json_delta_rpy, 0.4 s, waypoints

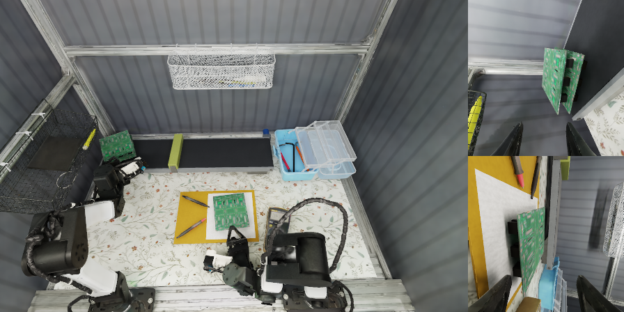R 187 -52 73, 95 22 -20, 20 4 98, 65. L 448 400 169, 91 33 -24, -19 -19 -96, 41. Camera -118 -56 891, 63 -1 -78, -3 -100 -1

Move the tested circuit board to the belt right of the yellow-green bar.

{"right": {"position": {"x": 18.0, "y": -0.5, "z": -12.0}, "rotation": {"roll": 2.8, "pitch": -0.7, "yaw": -1.4}, "grip": 0.73}, "left": {"position": {"x": 28.7, "y": 25.3, "z": 18.0}, "rotation": {"roll": 9.3, "pitch": -5.7, "yaw": 2.6}, "grip": 0.47}}
